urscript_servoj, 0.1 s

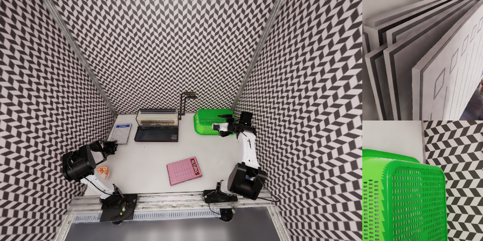R joints -23 78 70 -37 -43 -105, 374 -338 261, 73 43 -53, 60 -4 80, 89. L joints 31 104 38 28 33 -75, 395 435 38, 84 -13 -53, 54 5 84, 22. Camera -126 -61 883, 65 -3 -76, -5 -100 0
servoj([-0.4045, 1.3667, 1.2233, -0.6474, -0.7572, -1.8348]) # right
rq_move(2) # right
servoj([0.5325, 1.8161, 0.6551, 0.4959, 0.5690, -1.3013]) # left
rq_move(194) # left

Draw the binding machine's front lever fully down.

rq_move(1) # right
servoj([0.5028, 1.7009, 0.8278, 0.0305, 0.4680, -1.2405]) # left
rq_move(169) # left
